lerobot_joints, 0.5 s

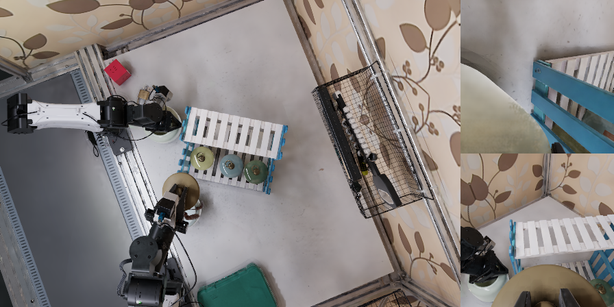R joints 65 71 91 -43 14 5, 193 4 421, 60 70 -38, 76 -65 1, 20. L joints -18 44 23 -31 5 -84, 214 219 90, 56 -28 -78, 69 -35 63, 14. Camera 326 3 1296, 2 5 -100, 93 -36 0
{"right_j1.pos": 65.0, "right_j2.pos": 71.3, "right_j3.pos": 90.5, "right_j4.pos": -42.5, "right_j5.pos": 14.3, "right_j6.pos": 5.3, "right_grip.pos": 22, "left_j1.pos": -18.3, "left_j2.pos": 43.8, "left_j3.pos": 23.0, "left_j4.pos": -31.0, "left_j5.pos": 4.6, "left_j6.pos": -83.6, "left_grip.pos": 15}

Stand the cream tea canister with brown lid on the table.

{"right_j1.pos": 65.0, "right_j2.pos": 71.3, "right_j3.pos": 90.5, "right_j4.pos": -42.5, "right_j5.pos": 14.3, "right_j6.pos": 5.3, "right_grip.pos": 0, "left_j1.pos": -18.2, "left_j2.pos": 44.3, "left_j3.pos": 20.7, "left_j4.pos": -25.8, "left_j5.pos": 5.9, "left_j6.pos": -83.9, "left_grip.pos": 8}
